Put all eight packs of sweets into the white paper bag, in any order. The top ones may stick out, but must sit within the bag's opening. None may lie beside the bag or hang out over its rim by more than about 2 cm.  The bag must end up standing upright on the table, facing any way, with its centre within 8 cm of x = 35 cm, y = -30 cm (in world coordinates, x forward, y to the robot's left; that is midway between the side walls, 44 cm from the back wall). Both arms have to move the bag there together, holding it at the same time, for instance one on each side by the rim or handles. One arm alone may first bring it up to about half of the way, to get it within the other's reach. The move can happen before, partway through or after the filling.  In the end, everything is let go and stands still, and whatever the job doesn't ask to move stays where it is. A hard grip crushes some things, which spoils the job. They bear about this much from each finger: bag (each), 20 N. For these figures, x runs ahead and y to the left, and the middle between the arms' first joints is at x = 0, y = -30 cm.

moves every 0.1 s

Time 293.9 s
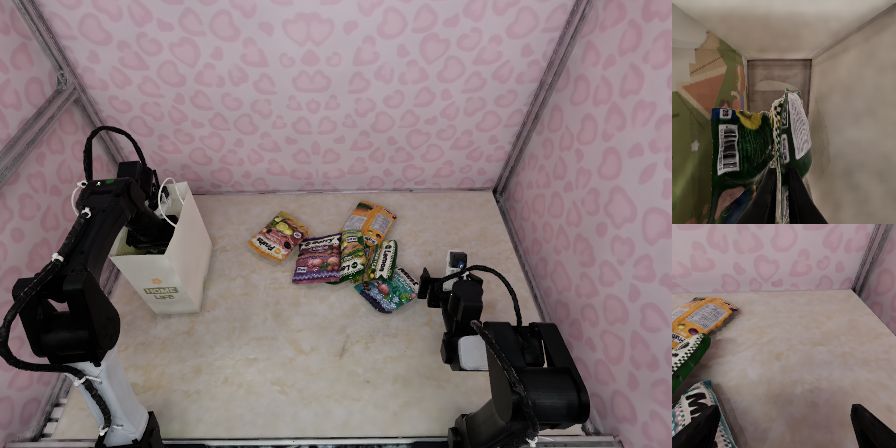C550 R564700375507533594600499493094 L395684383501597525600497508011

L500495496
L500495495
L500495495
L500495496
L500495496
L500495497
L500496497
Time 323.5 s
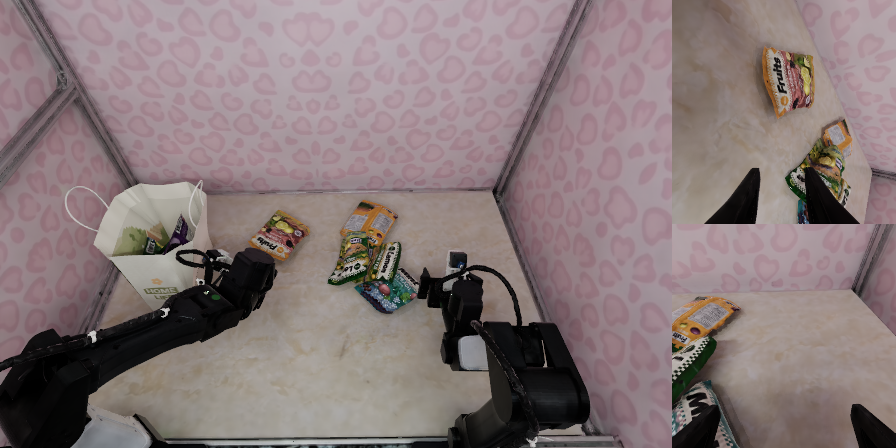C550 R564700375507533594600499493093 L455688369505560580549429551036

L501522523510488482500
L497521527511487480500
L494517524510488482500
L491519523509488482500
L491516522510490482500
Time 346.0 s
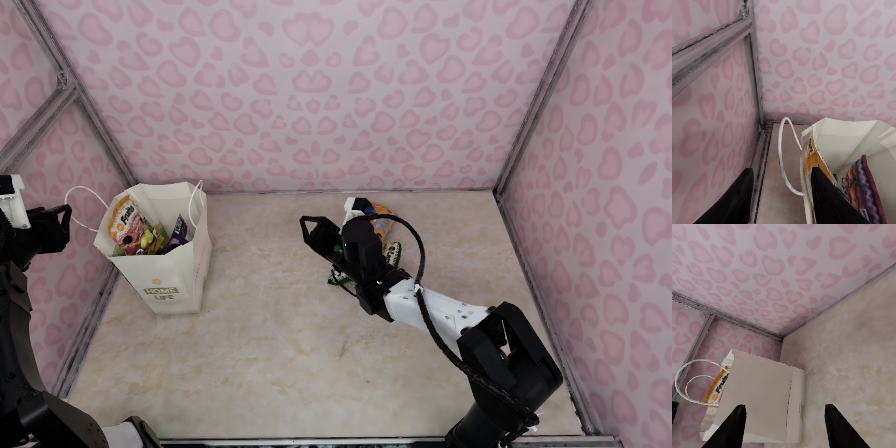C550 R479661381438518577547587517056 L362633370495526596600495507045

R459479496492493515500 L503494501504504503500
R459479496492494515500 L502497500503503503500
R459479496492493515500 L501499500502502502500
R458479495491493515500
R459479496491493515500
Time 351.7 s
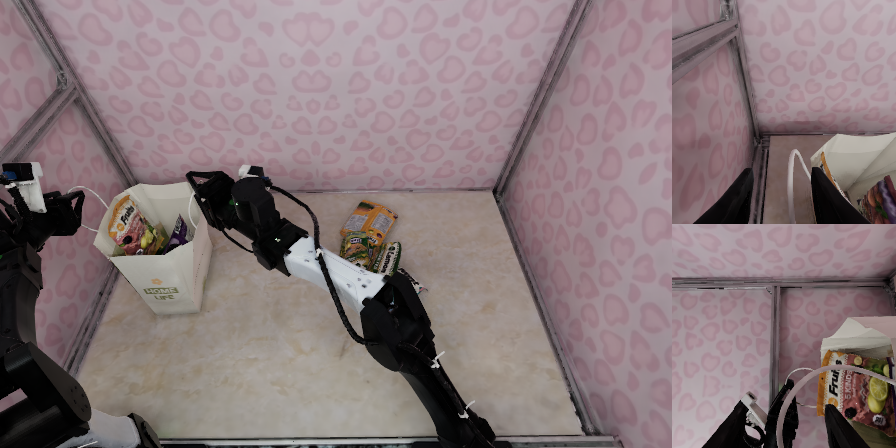C550 R422637388419497559497600501056 L360638385501523597600498499045

hold
hold
hold
hold
hold
R500499500501500500495 L500501500499500500495
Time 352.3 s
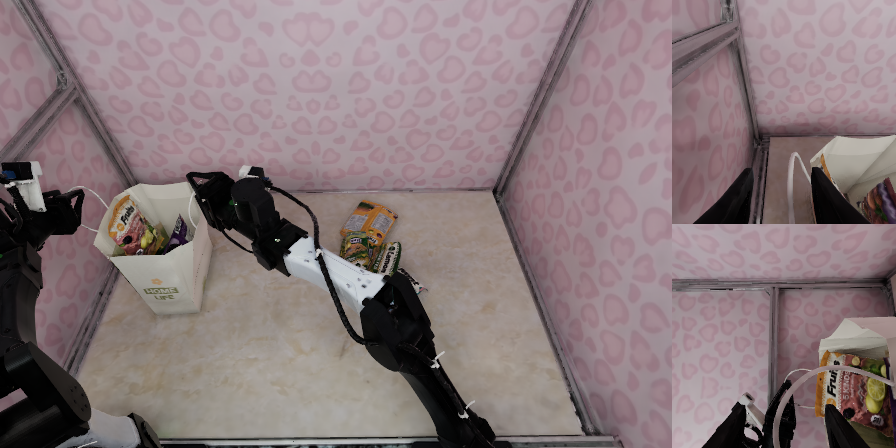C550 R422637388419497559497600501055 L360637385501523597600498499045

R500499500501500500495 L500501500499500500495
R500499500501500500494 L500501500499500500494
R500499500501500500494 L500502499499500500494
R500499500500500500494 L500502499499500500494
R500499500501500500494 L500502499499500500494
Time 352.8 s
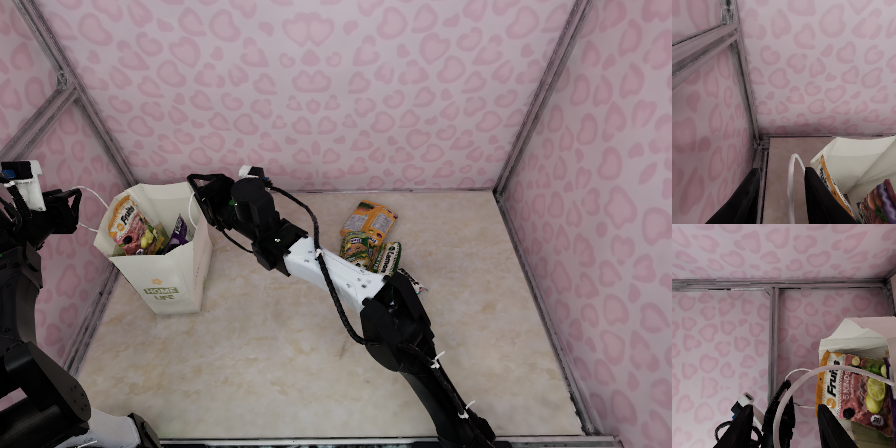C550 R422637388419497559497600501045 L360637385502523597600498499034

R500499500500500500494 L500502499499500500494
R500499500500500500494 L500501499499500500494
R500499500500500500494 L500501500500500500494
R500499500500500500494 L500500500500500500494
R500500500500500500494 L500500500500500500494
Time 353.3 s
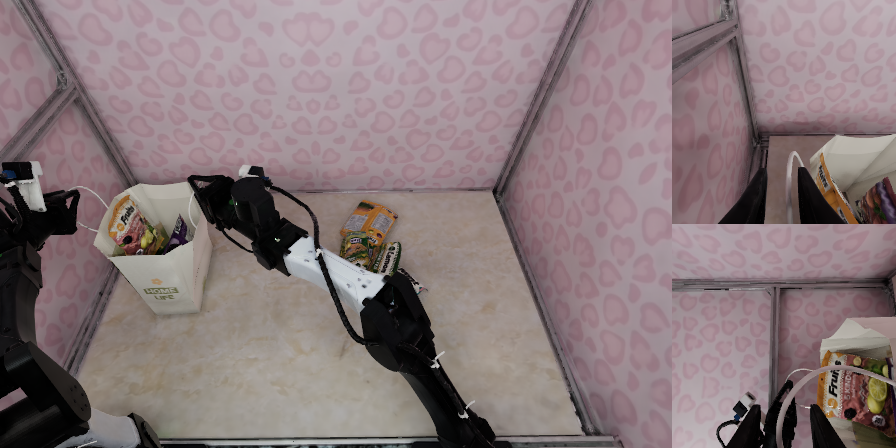C550 R422637388419497559497600501034 L360638385502523597600497499024

R500501500500500500494 L500500500500500500494
R500501500500500500494 L500500500500500500494
R500501500500500500494 L500499500500500500494
R500501500500500500494 L500499500500500500494
R500501500500500500494 L500499500500500500494
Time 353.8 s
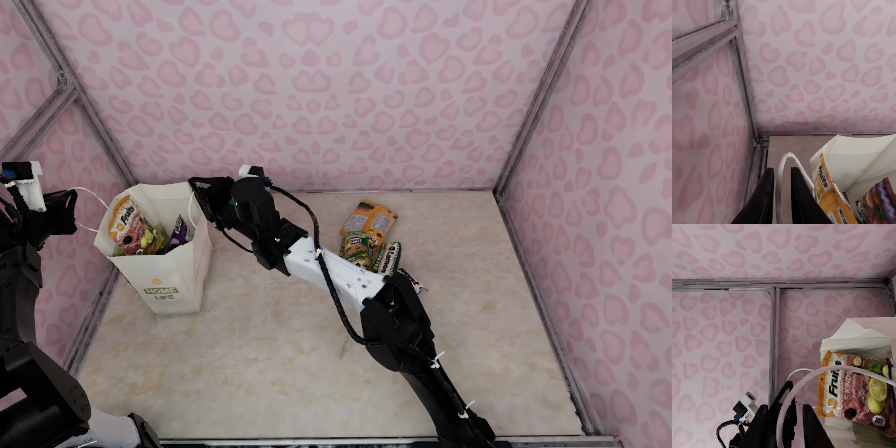C550 R422637388419497559497600501024 L360638385502523597600497499013

R500501500500500500494 L500500500500500500495
R500501500500500500494 L500500500500500500495
R500501500500500500494
R500501500500500500494
R500501500500500500494
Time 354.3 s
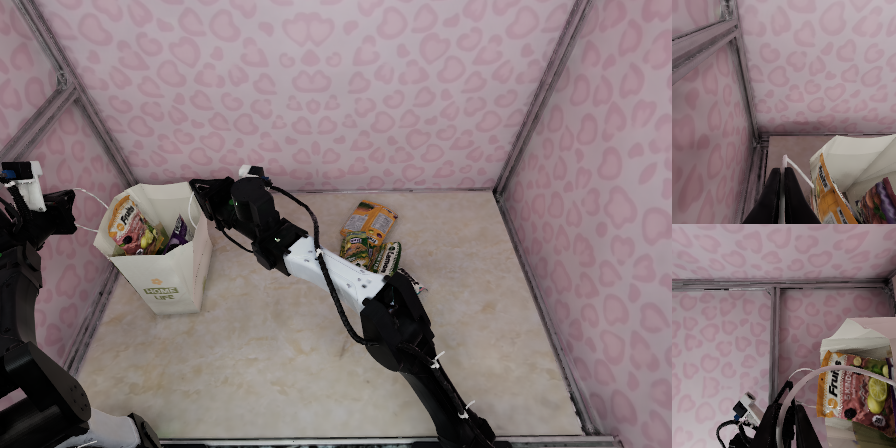C550 R422637388419497559497600501013 L360638385502523597600497499005

R500501500500500500495
R500501500500500500495
hold
hold
hold
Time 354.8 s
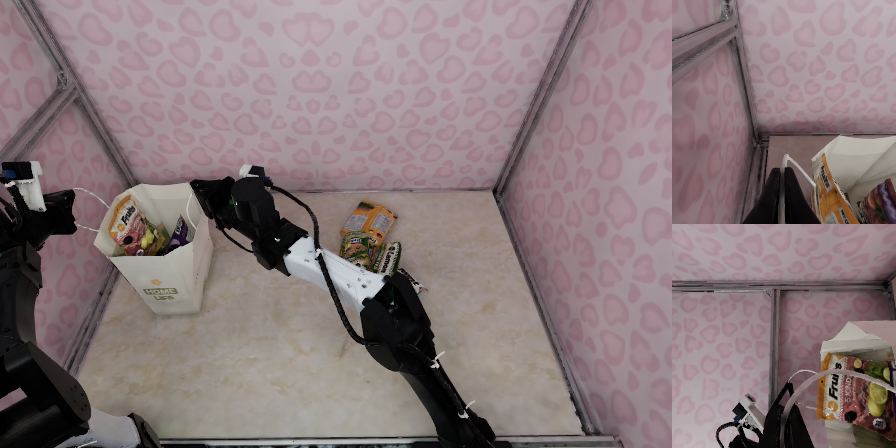C550 R422637388420497560497600501007 L360638385502523597600497499005

hold
hold
hold
hold
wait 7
L500500500500500500505
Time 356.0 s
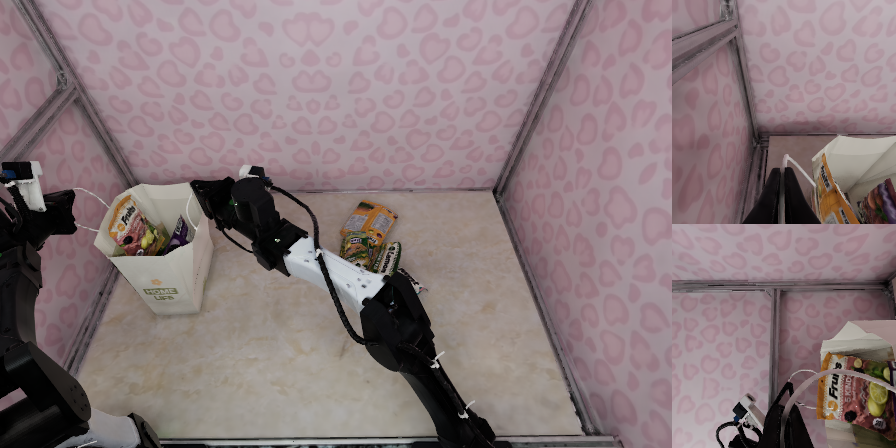C550 R422637388420497560497600501007 L360638385502523597600497499006

L500500500500500500505
hold
hold
hold
hold
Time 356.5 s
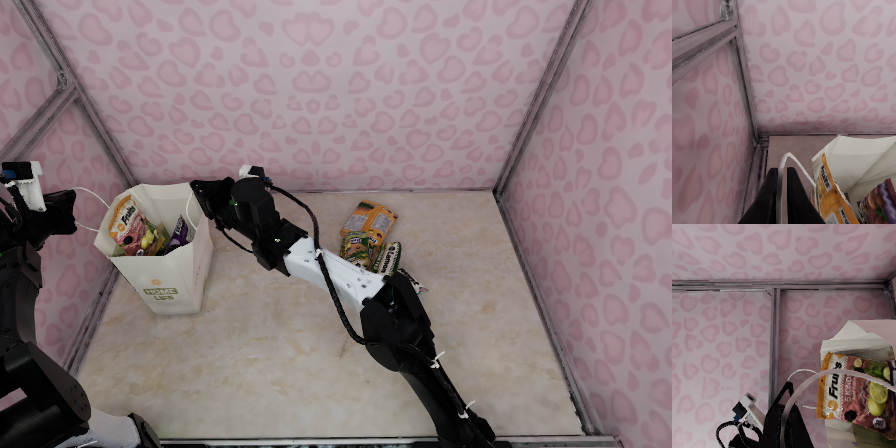C550 R422637388420497560497600501007 L360638385502523597600497499009

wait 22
L500500500500500500510
L500500500500500500510
L500500500500500500505
hold
hold
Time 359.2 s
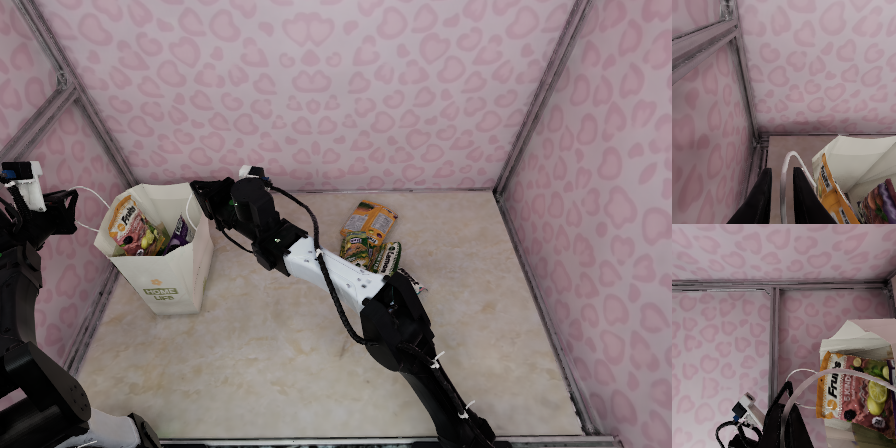C550 R422637388420497560497600501007 L360638385502523597600497499018

hold
hold
hold
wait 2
L500500500500500500488
L500500500500500500488
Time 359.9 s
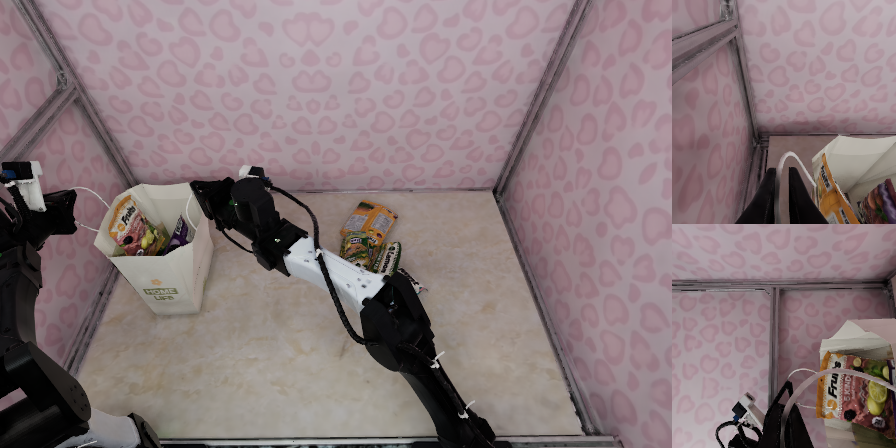C550 R422637388420497560497600501007 L360638385502523597600497499008

L500500500500500500495
hold
hold
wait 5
R503491495 L507489501500503500500
R506482491500501500500 L514478502500506500500
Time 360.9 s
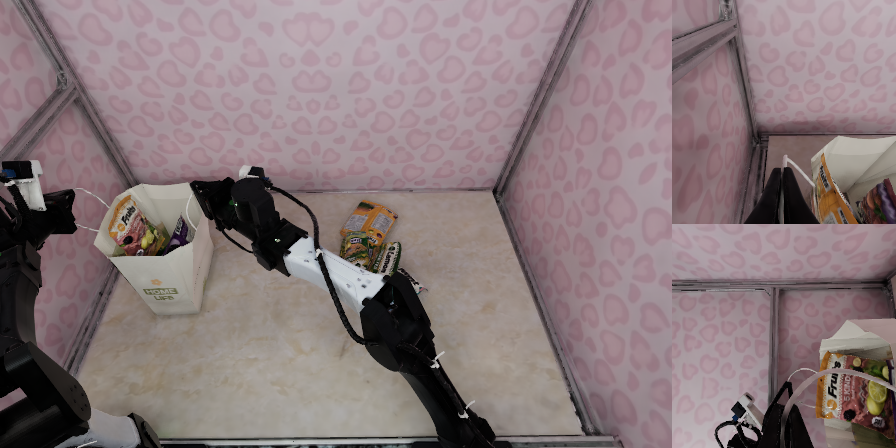C550 R422638388420498560497600500007 L361637385503524597600496498004

R515477480500502500500 L526473504501511501500
R524469469501503501500 L535472505502516502500
R523463470503503502500 L529477503503514502500
R525456468505503505500 L534479503504516503500
R527461466505504505500 L540480503505519503500
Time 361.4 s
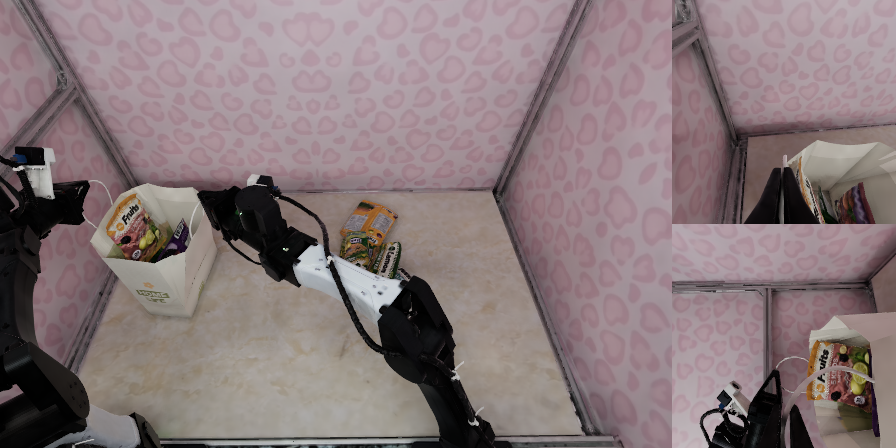C550 R428638380422504563502600497007 L371633388516528595599494485004

R526468469505503505500 L539481503506519503500
R527464467506503506500 L542483503506521502500
R527465465506503507500 L545485502505522502500
R525465468506503507500 L541487501505520501500
R525463467507503507500 L545488500504521501500
